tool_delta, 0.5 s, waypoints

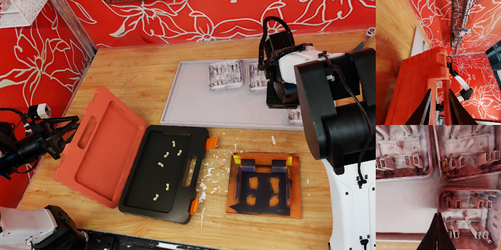R 104 673 516, 7 95 30, 98 -1 -22, 2. L -423 510 434, 83 13 54, 19 -98 -5, 32. Camera 705, -21 79 58, 97 26 0

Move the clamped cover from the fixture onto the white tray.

R505499502501503500498 L500500500500500500501
